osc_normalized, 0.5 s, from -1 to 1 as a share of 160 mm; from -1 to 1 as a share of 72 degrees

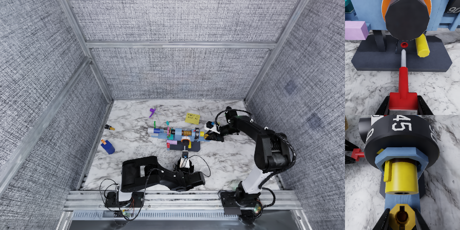R 324 -161 109, 6 75 -66, 100 -8 0, 28. L 206 -16 46, 91 -7 -42, -7 -100 2, 33. Camera -132 55 878, 63 0 -78, 0 -100 0

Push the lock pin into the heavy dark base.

[-0.008, -0.027, -0.100, 0.123, -0.013, 0.005, 0.72, 0.028, -0.008, 0.002, -0.007, -0.006, 0.001, 0.61]
